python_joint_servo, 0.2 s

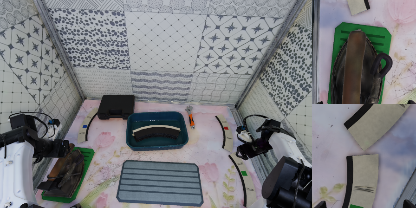R joints -29 99 76 -57 -10 -52, 325 -442 95, 21 8 -97, 40 -92 1, 79. L joints 34 72 74 -72 9 29, 233 431 207, 36 4 -93, 7 -100 -1, 79. Camera -55 14 820, 69 1 -72, 4 -100 2
right.servo_j([-0.505, 1.719, 1.322, -0.997, -0.183, -0.899])
right.gripper.move(0.079)
left.servo_j([0.593, 1.253, 1.293, -1.265, 0.156, 0.501])
left.gripper.move(0.079)

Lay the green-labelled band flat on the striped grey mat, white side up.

right.servo_j([-0.508, 1.724, 1.334, -1.051, -0.176, -0.922])
right.gripper.move(0.078)
left.servo_j([0.688, 1.267, 1.308, -1.372, 0.176, 0.654])
left.gripper.move(0.078)
